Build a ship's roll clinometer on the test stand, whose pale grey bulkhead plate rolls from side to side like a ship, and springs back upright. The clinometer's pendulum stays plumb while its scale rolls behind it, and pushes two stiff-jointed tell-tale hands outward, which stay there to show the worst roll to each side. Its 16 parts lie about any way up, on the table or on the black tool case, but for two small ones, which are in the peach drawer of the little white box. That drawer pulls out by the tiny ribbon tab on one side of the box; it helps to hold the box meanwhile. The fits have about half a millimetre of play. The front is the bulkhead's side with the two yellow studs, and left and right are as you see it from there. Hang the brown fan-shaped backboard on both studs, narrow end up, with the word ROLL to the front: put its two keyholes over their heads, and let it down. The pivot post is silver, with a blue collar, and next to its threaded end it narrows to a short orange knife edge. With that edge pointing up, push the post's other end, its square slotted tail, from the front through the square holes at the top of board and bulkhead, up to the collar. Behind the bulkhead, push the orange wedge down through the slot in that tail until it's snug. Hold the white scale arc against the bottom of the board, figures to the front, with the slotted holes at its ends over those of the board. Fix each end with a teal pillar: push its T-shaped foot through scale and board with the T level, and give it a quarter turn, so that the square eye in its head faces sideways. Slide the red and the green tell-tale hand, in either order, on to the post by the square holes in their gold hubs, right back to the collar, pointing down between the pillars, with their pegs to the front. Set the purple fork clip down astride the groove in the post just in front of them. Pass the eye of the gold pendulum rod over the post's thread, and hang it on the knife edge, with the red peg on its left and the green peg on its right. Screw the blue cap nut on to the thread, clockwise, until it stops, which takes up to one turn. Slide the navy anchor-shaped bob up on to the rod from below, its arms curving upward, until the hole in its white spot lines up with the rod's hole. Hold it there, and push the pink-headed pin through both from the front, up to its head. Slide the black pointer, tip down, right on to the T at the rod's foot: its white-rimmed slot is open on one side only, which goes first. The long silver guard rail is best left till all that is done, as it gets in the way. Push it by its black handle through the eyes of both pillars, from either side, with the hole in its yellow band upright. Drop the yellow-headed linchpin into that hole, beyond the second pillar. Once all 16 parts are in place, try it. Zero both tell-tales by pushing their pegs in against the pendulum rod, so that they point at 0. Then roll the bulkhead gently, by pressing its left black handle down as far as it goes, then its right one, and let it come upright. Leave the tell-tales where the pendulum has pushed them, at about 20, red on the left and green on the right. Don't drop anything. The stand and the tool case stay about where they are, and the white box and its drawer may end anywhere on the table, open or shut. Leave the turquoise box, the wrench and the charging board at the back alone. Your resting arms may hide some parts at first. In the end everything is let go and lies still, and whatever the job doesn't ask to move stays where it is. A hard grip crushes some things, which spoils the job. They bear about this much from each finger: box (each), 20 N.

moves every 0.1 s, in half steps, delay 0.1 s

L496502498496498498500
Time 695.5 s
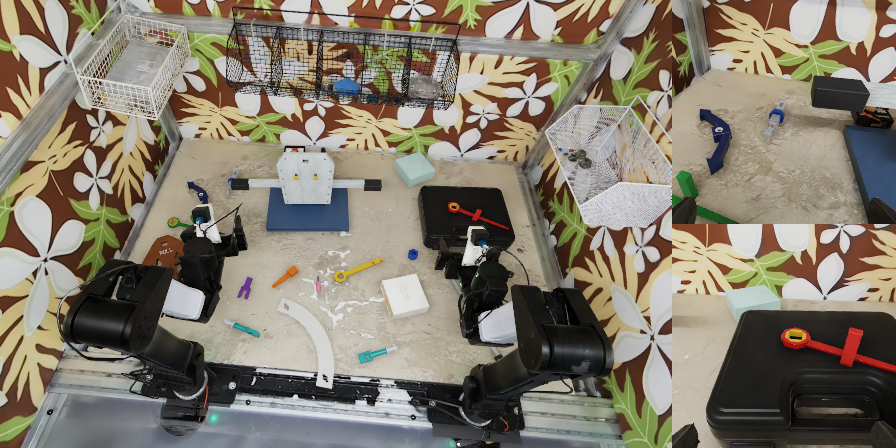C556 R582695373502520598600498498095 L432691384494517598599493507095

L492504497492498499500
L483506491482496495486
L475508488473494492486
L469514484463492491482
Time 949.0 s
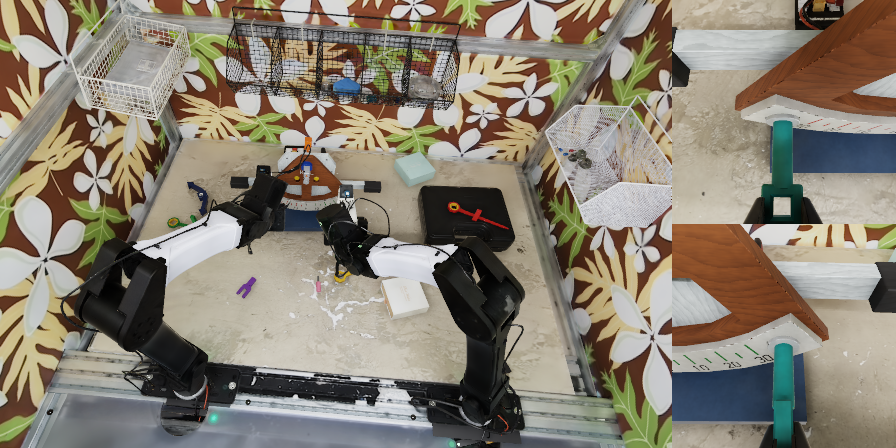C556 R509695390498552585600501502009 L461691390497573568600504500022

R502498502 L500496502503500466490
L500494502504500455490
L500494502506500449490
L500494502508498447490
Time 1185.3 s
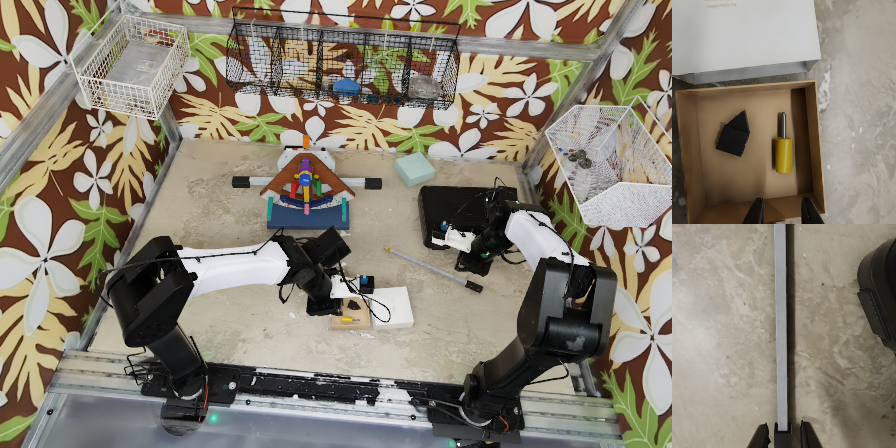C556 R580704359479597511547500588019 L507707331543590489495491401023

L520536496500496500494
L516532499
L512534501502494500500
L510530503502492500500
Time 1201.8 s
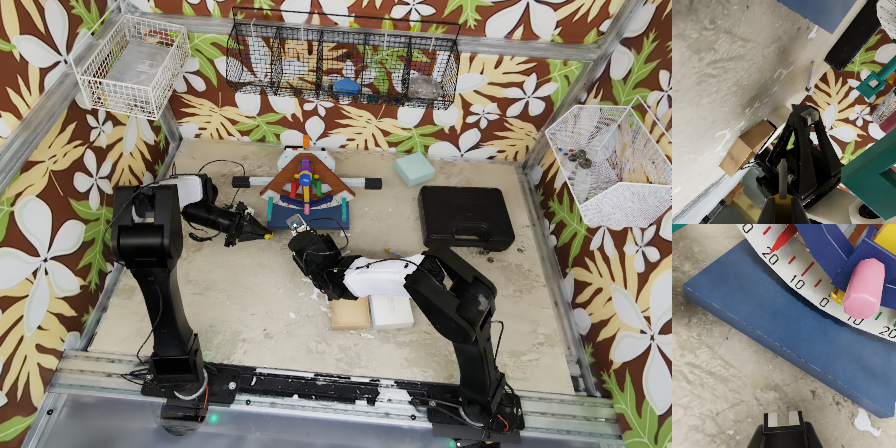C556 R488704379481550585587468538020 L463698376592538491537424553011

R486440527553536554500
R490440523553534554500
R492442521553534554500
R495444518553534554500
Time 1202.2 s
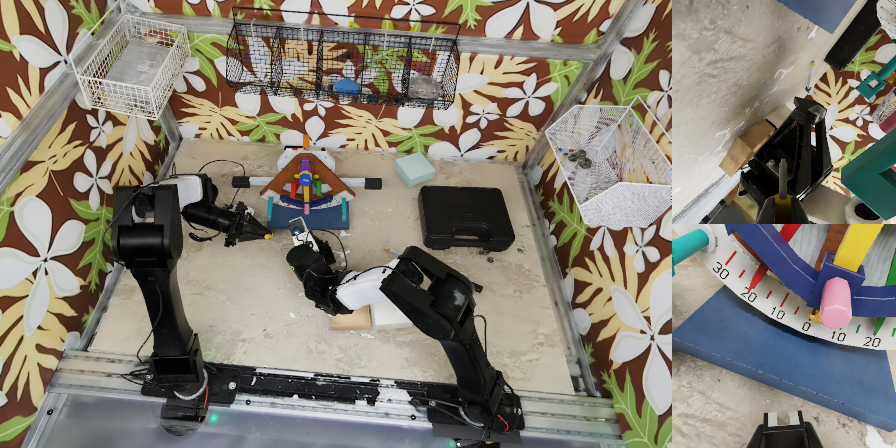C556 R486704382486529595595477521020 L463698376592538491537424553011

R497444516550532552500
R497438518546530550500
R498428526540524543500
R502428530531518538500
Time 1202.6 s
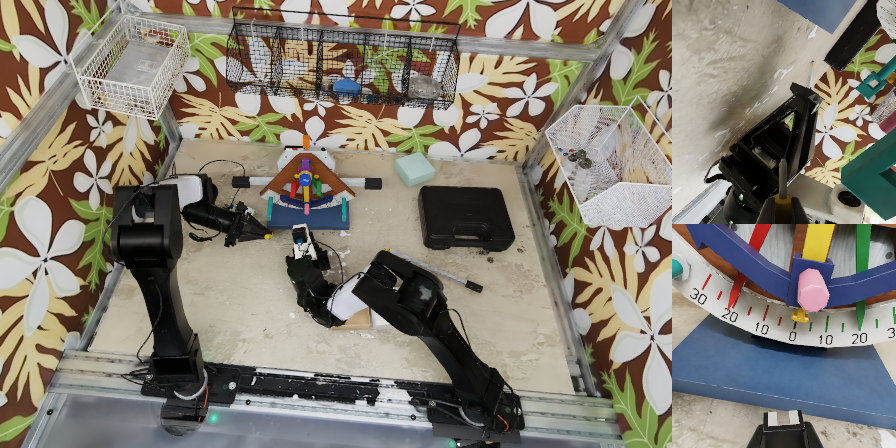C556 R486705384494510599599488507020 L463698376592538491537424553011

R504438528522514528500
R502452524516510523500
R504464526511508517500
R506472526509506513500
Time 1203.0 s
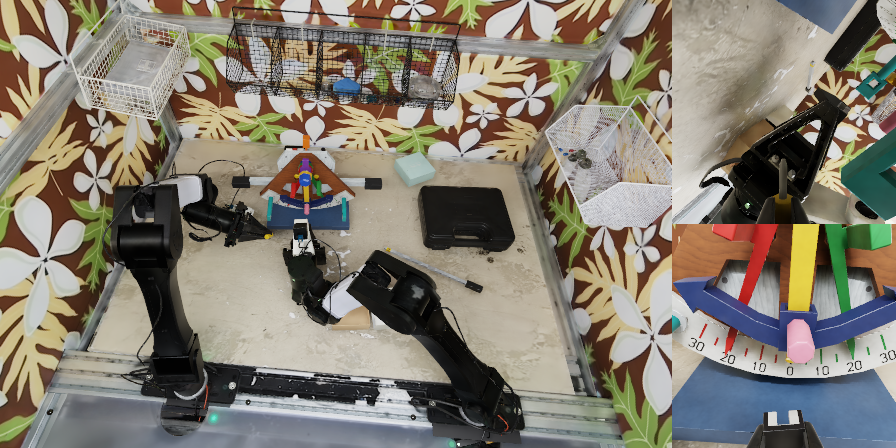C556 R485700387497504600600495503020 L463698376592538491537424553011

R504474524509504511500
R500476520509504511500
R496476520509502511500
R495474514509502511500
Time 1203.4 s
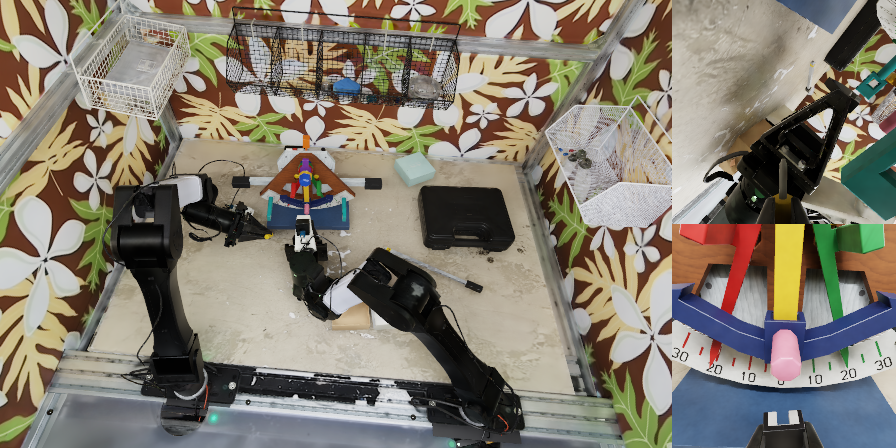C556 R486700389499503600600495501020 L463698376592538491537424553011

R497474512507502511500
R497474508507502511500
R497472508507502511500
R497474508507502511500
R497474508507502511500
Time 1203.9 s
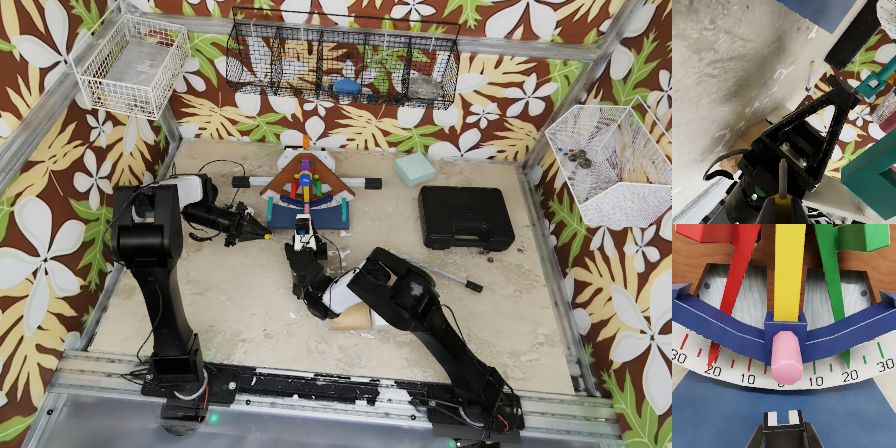C556 R486700390499503600600495501020 L463698376592538491537424553011

R497476508507502511500
R500484504505500508500
R500492502502500506500
hold
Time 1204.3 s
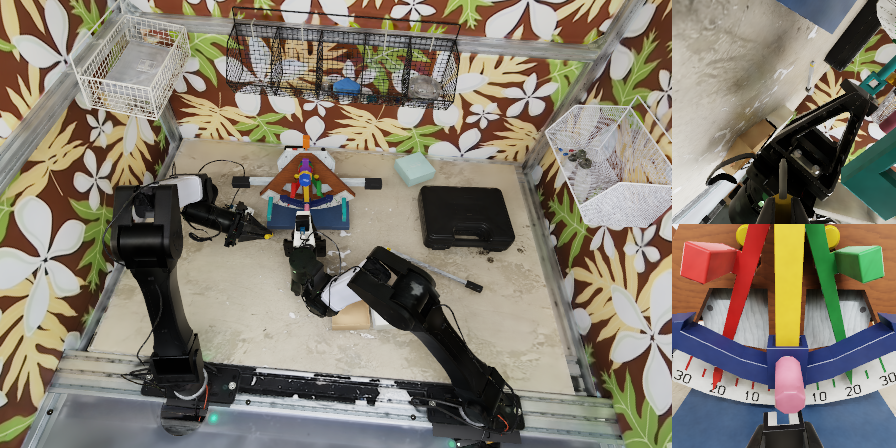C556 R486697391499500600600499501020 L463698376592538491537424553011

hold
hold
hold
R500500502500504500500
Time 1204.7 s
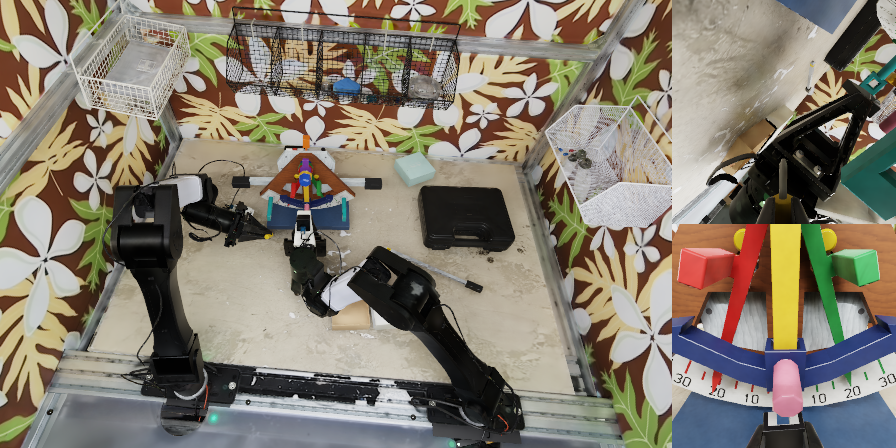C556 R486697391499500600600500501020 L463698376592538491537424553011

R498502506498508500500
R499504512498512500500
R503508514496514496500
R505516514494514495500
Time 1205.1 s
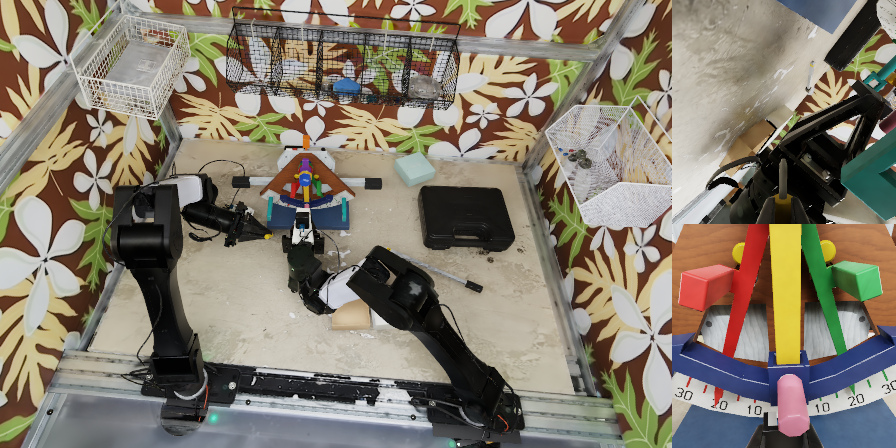C556 R485695392503499600600503497020 L463698376592538491537424553011

R507518509493510493500
R507518507493508493500
R508516505493504493500
R506514504496504494500
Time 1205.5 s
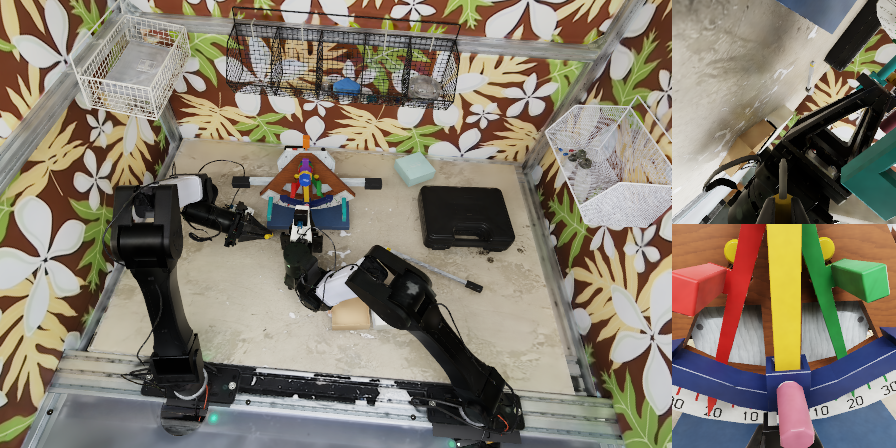C556 R485696394506500600600502494020 L463698376592538491537424553011

R504512502496502494500
R502510502496502494500
R502510500496502494500
R502508500
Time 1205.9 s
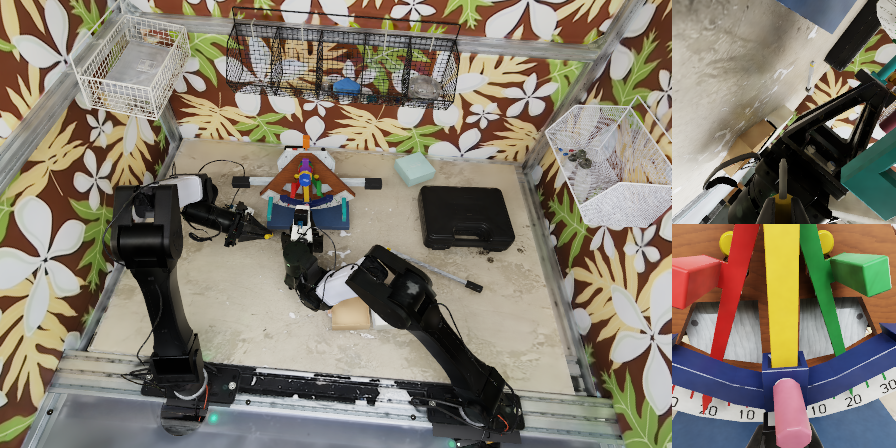C556 R485697394507501600600500493020 L463698376592538491537424553011

R502504500
hold
hold
hold
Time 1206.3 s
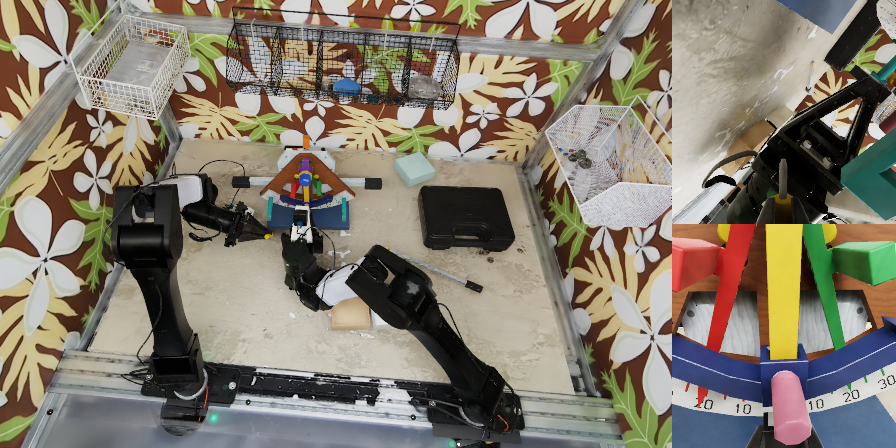C556 R486697394507502600600499493020 L463698376592538491537424553011

hold
R500498502
R500498504
R500500506
R501500508
R501502508
R498504506
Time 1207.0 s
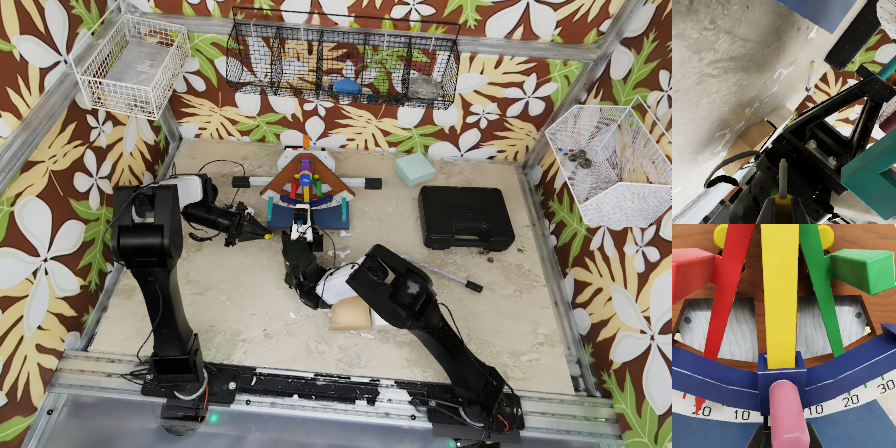C556 R486697395508502600600500492020 L463698376592538491537424553011

R498506506
R497506508
R497506508
R497506510
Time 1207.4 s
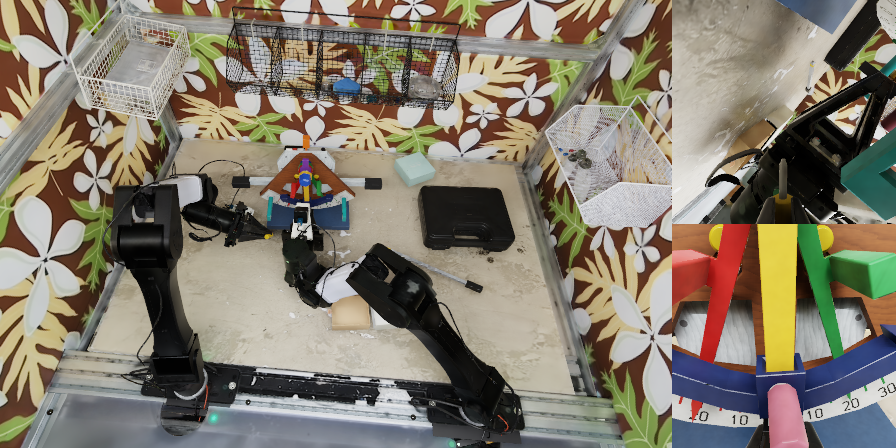C556 R486697396509502600600500491020 L463698376592538491537424553011

R497506508
R497506508
R496506506
R496506504
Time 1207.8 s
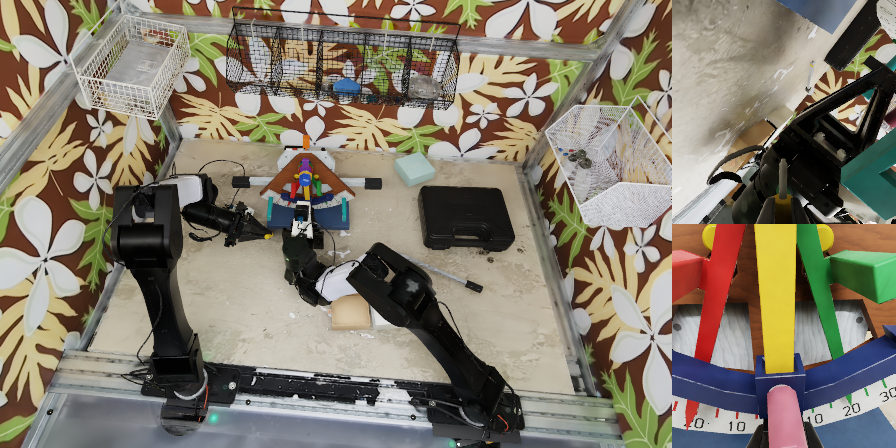C556 R486697397509502600600500491020 L463698376592538491537424553011

R496506502
R496506502
R496506502
R496506502
R496506500
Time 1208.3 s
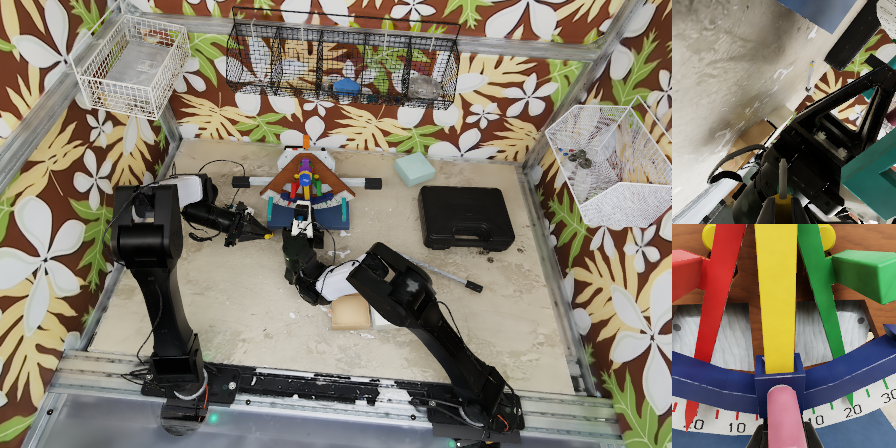C556 R486697397509502600600499491020 L463698376592538491537424553011

R498504500
hold
hold
hold
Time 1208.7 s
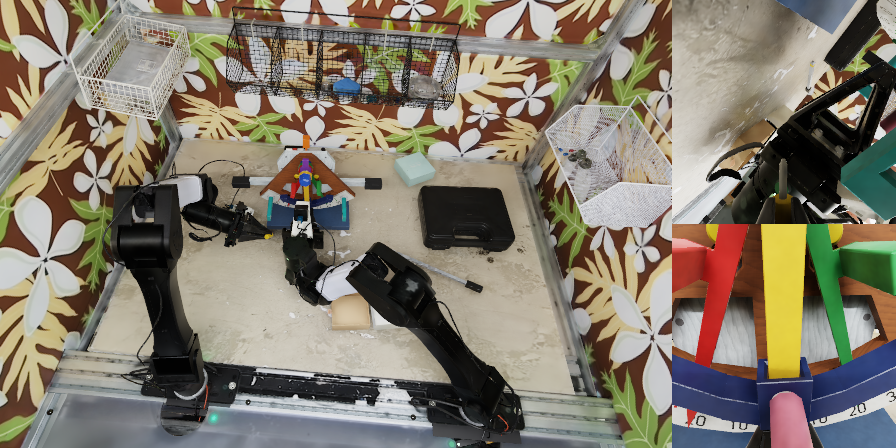C556 R486697397508502600600499492020 L463698376592538491537424553011

hold
R500500500500500500514
R500500500500500500509
hold
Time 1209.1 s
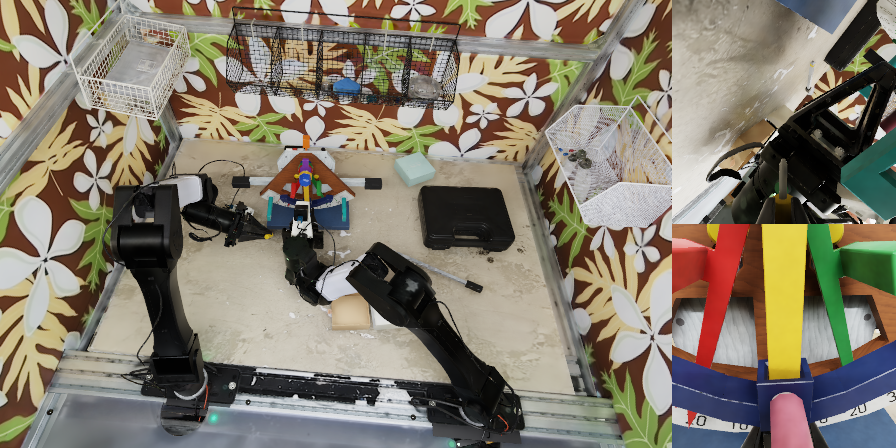C556 R486697397508502600600499492031 L463698376592538491537424553011

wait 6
R497500492
R495500484
R493500464
R494500446
R514500429498494498500
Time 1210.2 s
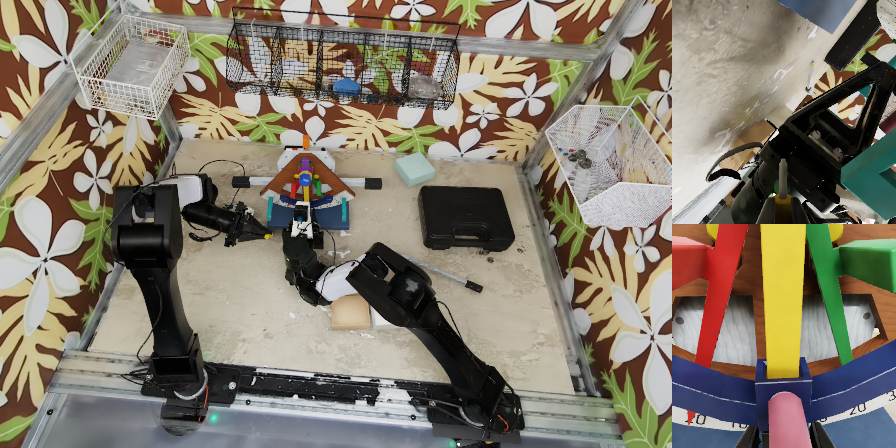C556 R486699395508503600600498492030 L463698376592538491537424553011

R530490421496490498500
R557470439494486500500
R569448460495482506500
R574448472493480507500
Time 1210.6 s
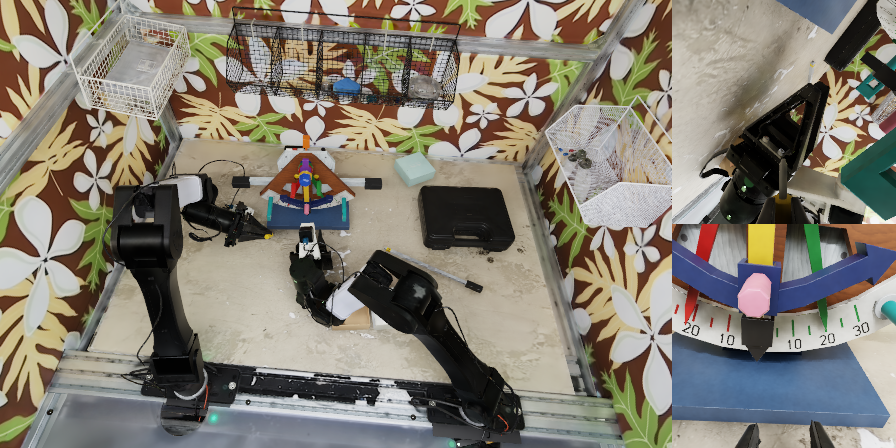C556 R493704383501511599599489500030 L463698376592538491537424553011

R555458486495484508500
R551474484492482503500
R554486478488476499500
R572492468483472493500
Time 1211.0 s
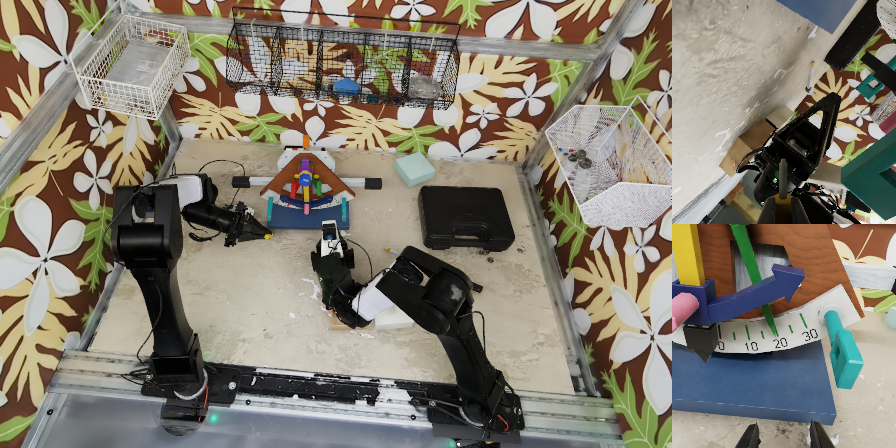C556 R504702381493517598599489509030 L463698376592538491537424553011

R555482480490478497500
R550482478490476499500
R550490472488472495500
R569500464483470489500
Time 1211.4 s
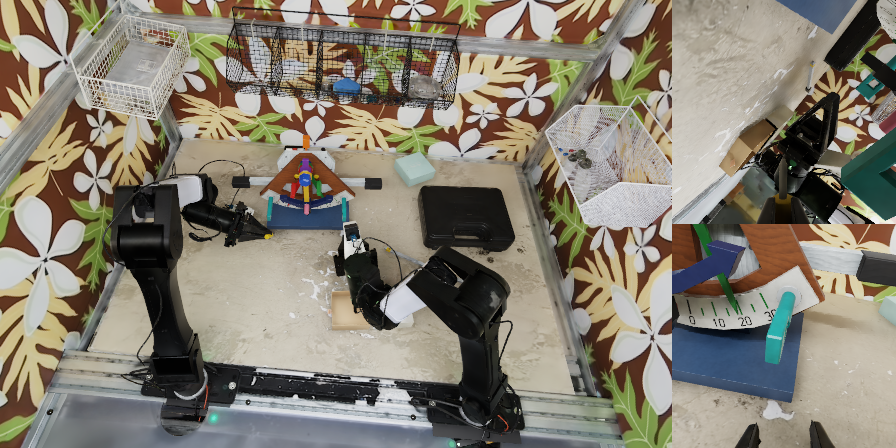C556 R516702378484525595597489519030 L463698376592538491537424553011

R552492476489476491500
R548494474489474491500
R549502466485470487500
R565506459483466485500
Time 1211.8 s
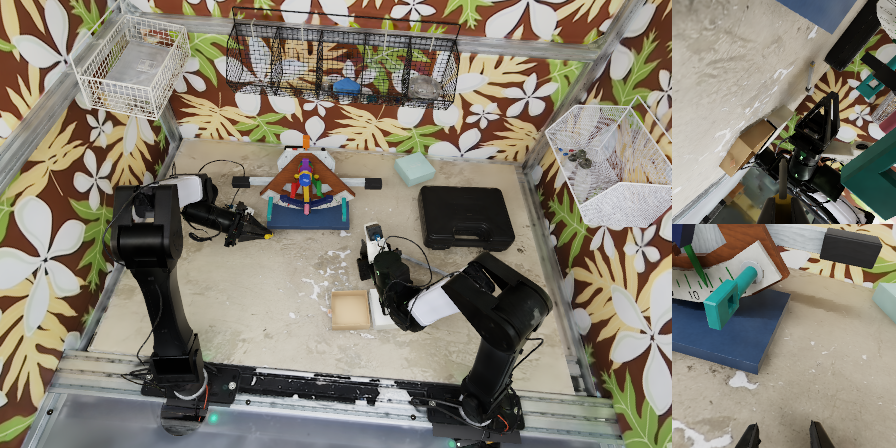C556 R527702375476533591595488529030 L463698376592538491537424553011

R552500470487472489500
R545506466485470487500
R547518458483466485500
R558520451481464484500
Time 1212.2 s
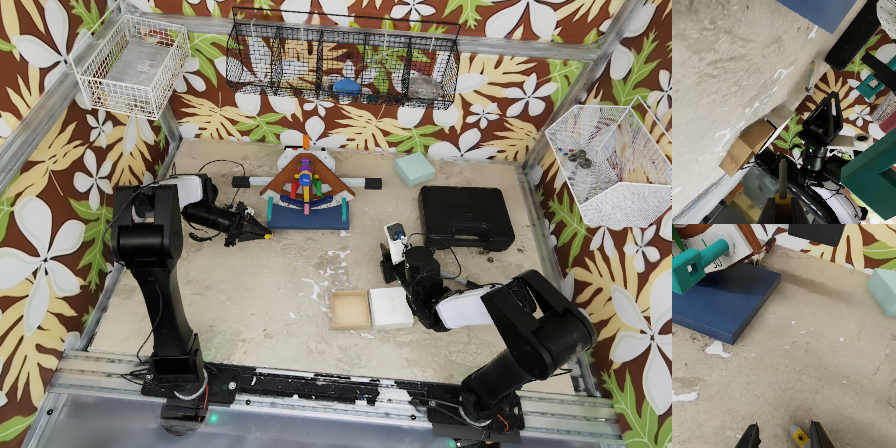C556 R539701373469541586591487539030 L463698376592538491537424553011

R568520452481464484500
R560522449478458482500
R558528443474456482500
R530526447479462486500
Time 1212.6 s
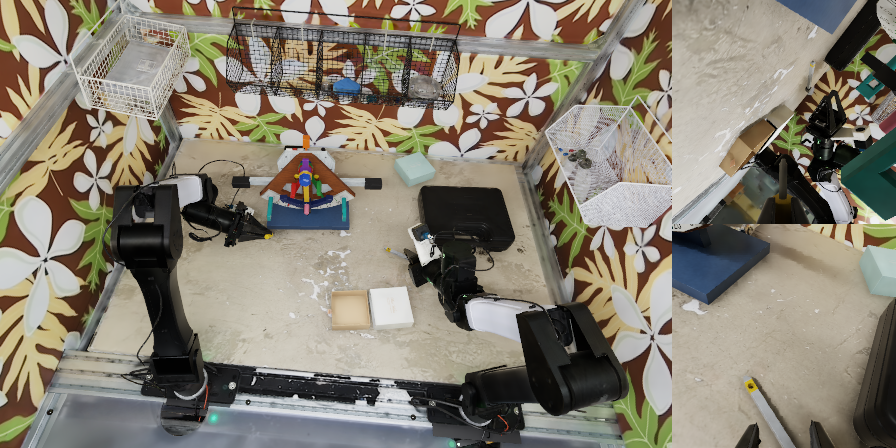C556 R555703369465551579587485548029 L463698376592538491537424553011

R528518450481460489500
R534510453483460489500
R551502458485462489500
R554500453485460489500
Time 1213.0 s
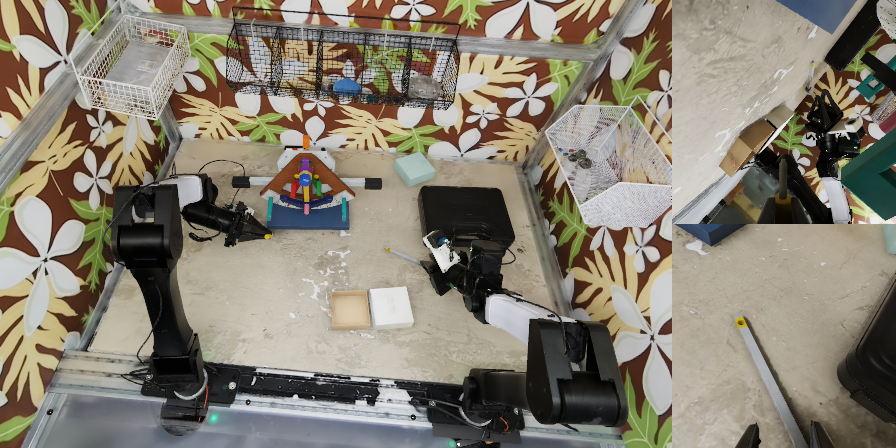C556 R566706365460561569581487558029 L463698376592538491537424553011

R550504448481456491500
R542508446481458493500
R540516443477458494500
R539516437478456496500
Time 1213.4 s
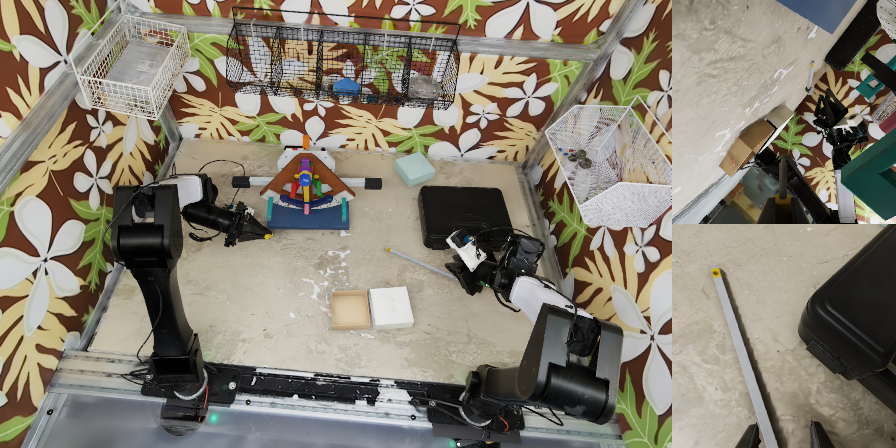C556 R579706362457569558572488568029 L463698376592538491537424553011

R541512440478458496500
R539508441480460498500
R527504442482462499500
R520502444484466501500
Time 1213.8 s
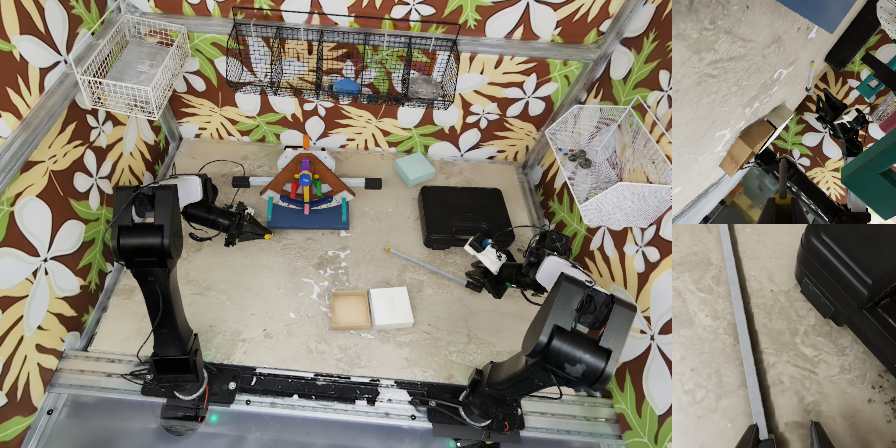C556 R591708358454576546562491578029 L463698376592538491537424553011

R512500451486470501500
R506500455486474501500
R499500462488480503500
R497500464488484503500
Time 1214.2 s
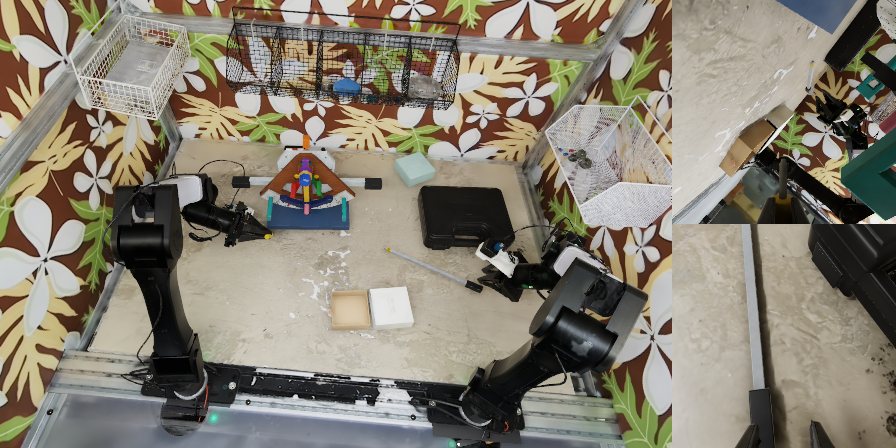C556 R596708354451578538554493584029 L463698376592538491537424553011

R497500466488486503500
R500498470488486503500
R500498472488488503500
R500498470488488505500
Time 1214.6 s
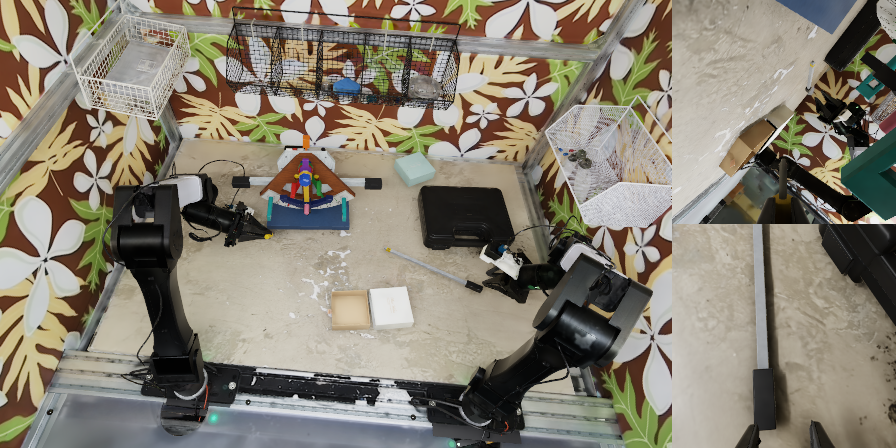C556 R599708353450580534550495586029 L463698376592538491537424553011

R497498468488488505500
R494498470490490505500
R488496475490492505500
R484496477493494507500
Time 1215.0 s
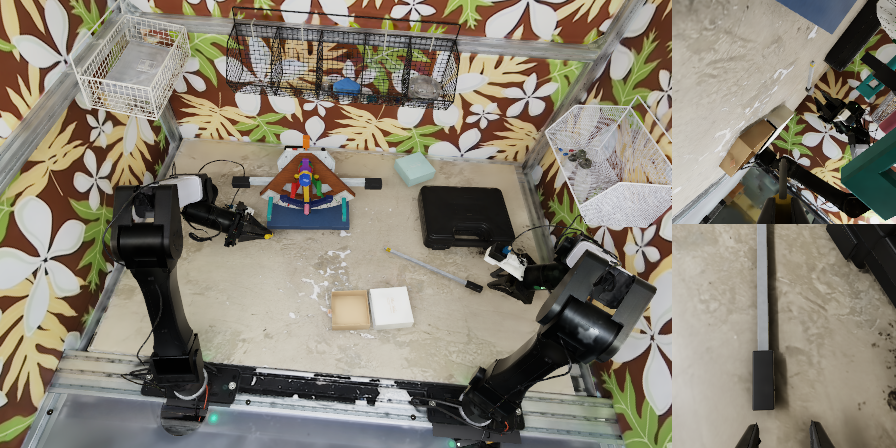C556 R601709352450581531548496588029 L463698376592538491537424553011

R482496479493494507500
R482496479493496507500
R482496479493496507500
R485496483495496506500
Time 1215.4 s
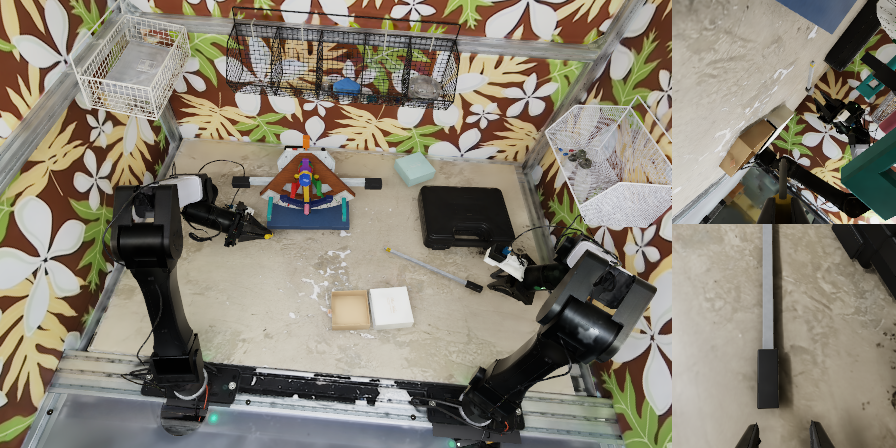C556 R600708351449581530547497588029 L463698376592538491537424553011

R489496487494498504500
R491498493
R496498496
hold
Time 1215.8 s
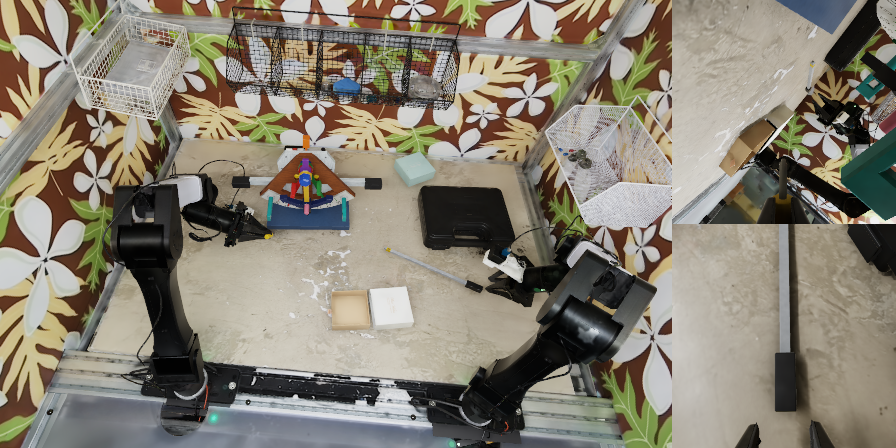C556 R599708349447581527546500589029 L463698376592538491537424553011

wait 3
R496504504502498500500
R491510507
R483524511
R477534516
R479534514
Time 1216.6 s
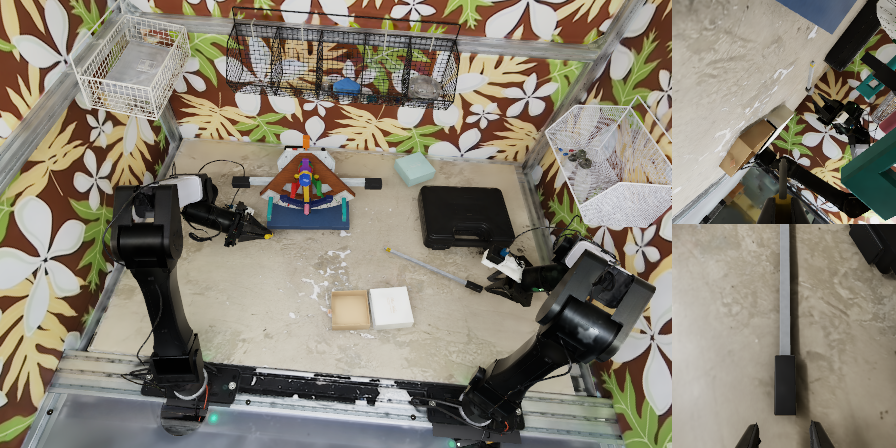C556 R597710350447581527545500589029 L463698376592538491537424553011

R483532513
R487532513
R487532511
R489526511
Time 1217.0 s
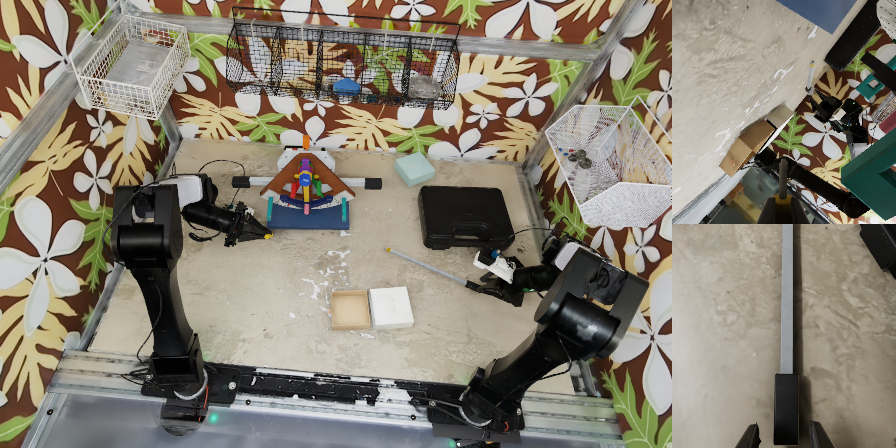C556 R595713351448581527545499589029 L463698376592538491537424553011

R491522509
R489522509
R485524507
R484524505
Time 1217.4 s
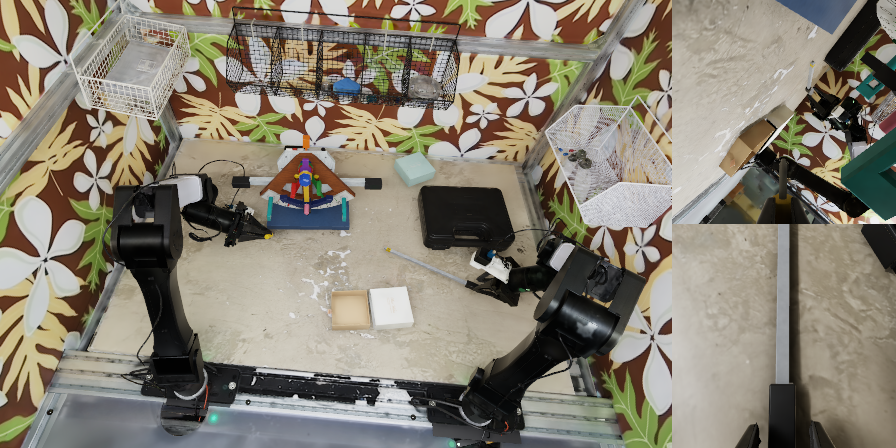C556 R594715352448581527545499589029 L463698376592538491537424553011

R488520505
R490518505
R492516505
R490514503
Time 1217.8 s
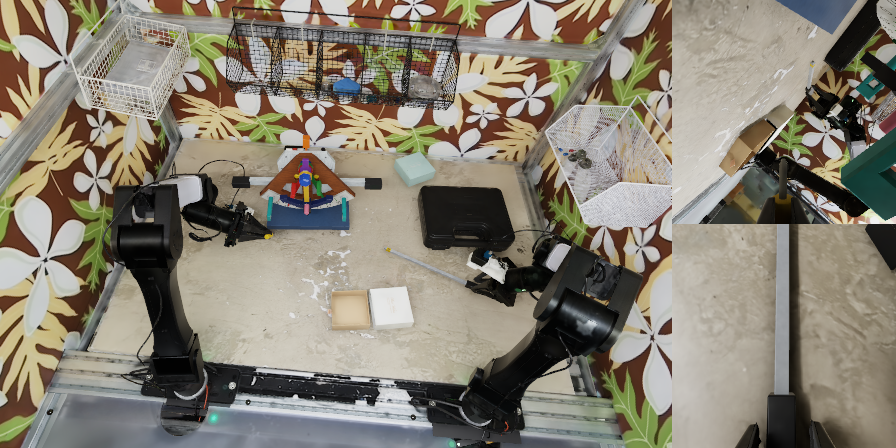C556 R593717353449581527545498589029 L463698376592538491537424553011

R492512501
R492510501
R492510499
R492510499
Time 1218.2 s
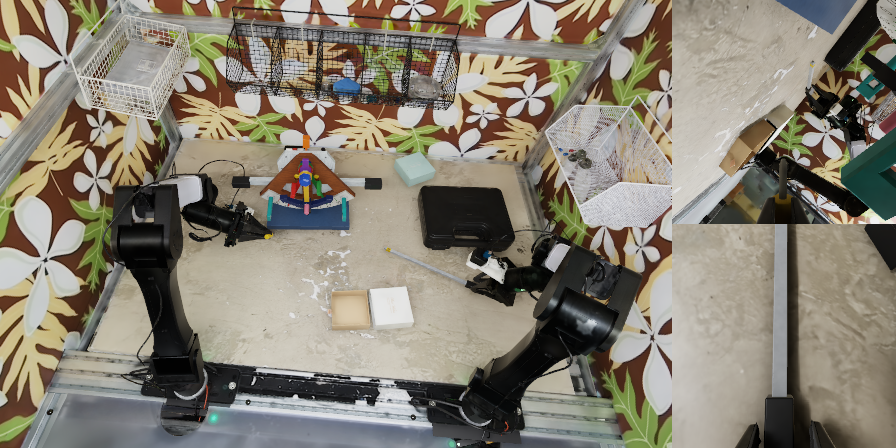C556 R593717353449581527545499589029 L463698376592538491537424553011

R492508499
R494504502
R496500504
hold
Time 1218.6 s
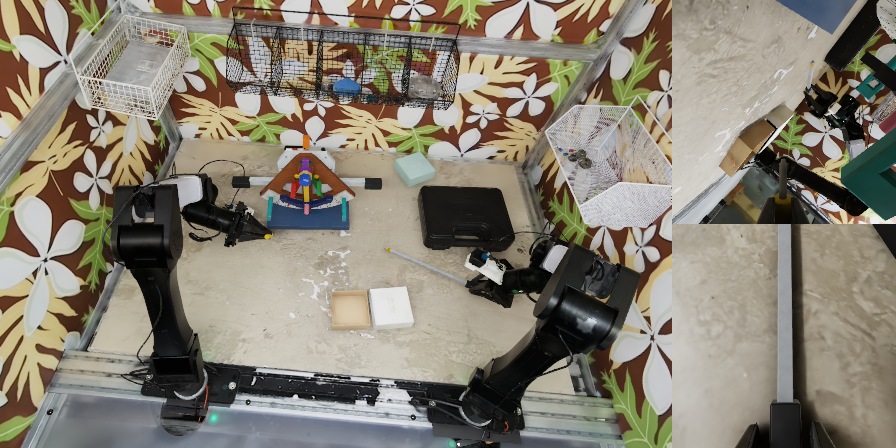C556 R592718353448581527546500589029 L463698376592538491537424553011

hold
hold
hold
R500500498500498500471
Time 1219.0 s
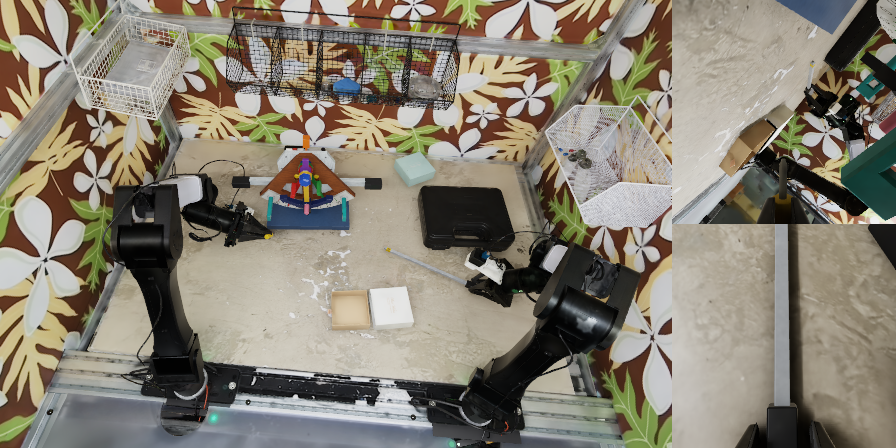C556 R592718353447580528546500589029 L463698376592538491537424553011

R500500498500498500471
R500500498500498500486
R500500498500498500486
R500500498500498500486
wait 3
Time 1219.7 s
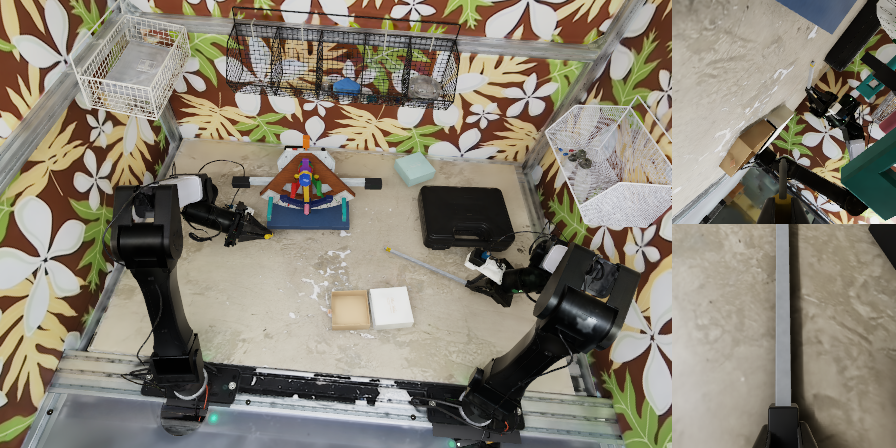C556 R592718353447580528546499589015 L463698376592538491537424553011

hold
R506492498
R510484495498502500490
R502466500500500498490
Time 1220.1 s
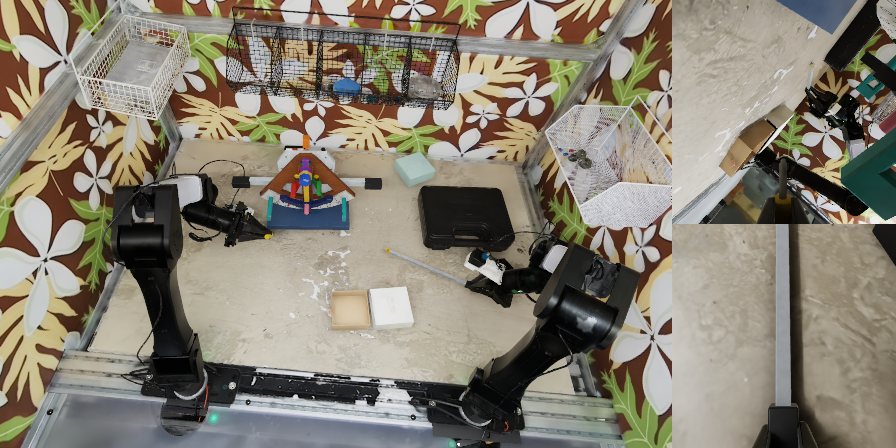C556 R591718352446580526545501589015 L463698376592538491537424553011

R498452506504496498490
R476444522508490495490
R457438538511484493490
R453444538511486493490
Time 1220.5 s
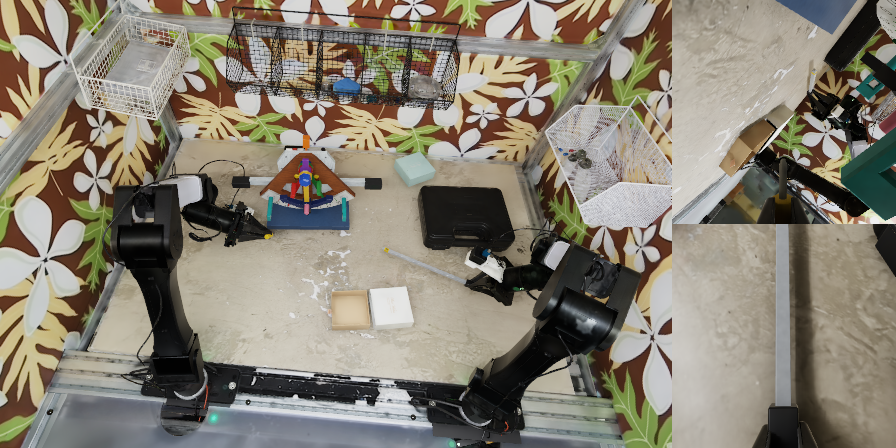C556 R588714354445580523540501592015 L463698376592538491537424553011

R460444549507486493490
R471442561505488492490
R474438574503486490490
R482460550499492492490
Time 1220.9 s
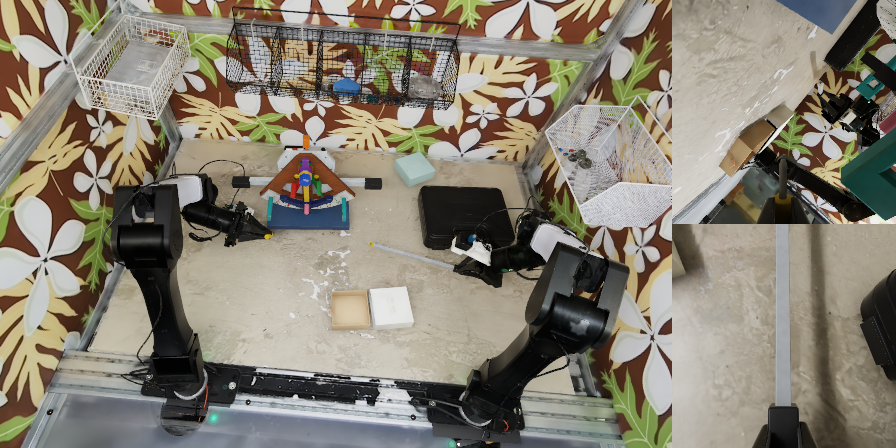C556 R581705363445581521529494596015 L463698376592538491537424553011

R488472545494492495490
R494470549492490497490
R497462564494488495490
R496460573500482498490
